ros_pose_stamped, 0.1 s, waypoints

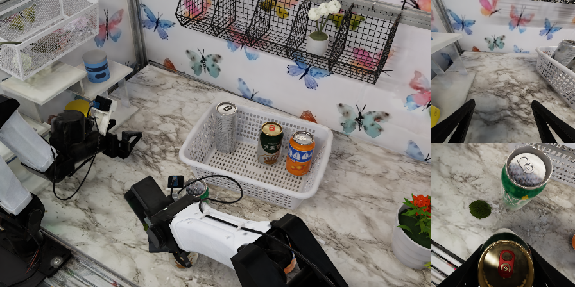R 159 -10 86, 47 25 -85, 52 -85 3, 66. L 352 303 100, 96 -7 -26, -7 -100 4, 93. Camera -229 -328 823, 62 37 -69, 51 -86 0
right_pose: {position: {x: 0.1591, y: -0.0097, z: 0.0855}, orientation: {x: -0.924, y: -0.264, z: -0.270, w: 0.059}}
right_gripper: {position: 0.0657}
left_pose: {position: {x: 0.3523, y: 0.3030, z: 0.0997}, orientation: {x: 0.795, y: -0.015, z: 0.605, w: 0.035}}
left_gripper: {position: 0.0932}

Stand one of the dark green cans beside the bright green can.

right_pose: {position: {x: 0.1592, y: -0.0034, z: 0.0901}, orientation: {x: -0.920, y: -0.263, z: -0.281, w: 0.076}}
right_gripper: {position: 0.0514}
left_pose: {position: {x: 0.3524, y: 0.3029, z: 0.0998}, orientation: {x: 0.795, y: -0.015, z: 0.606, w: 0.035}}
